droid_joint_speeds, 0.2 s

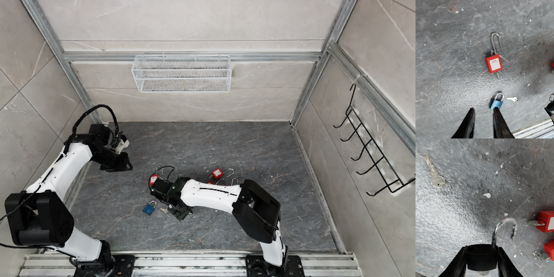R joints 65 111 82 -55 13 13, 199 26 74, 24 0 -97, 75 -63 19, 32. L joints 2 90 76 -64 17 4, 325 268 166, 21 -29 -93, -10 -96 27, 23. Camera -120 -65 880, 65 0 -76, 0 -100 0

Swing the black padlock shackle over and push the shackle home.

[-0.02, -0.23, -0.31, 0.45, 0.26, -0.69, 1.00, 0.00, 0.00, 0.00, 0.00, 0.00, 0.00, 0.76]
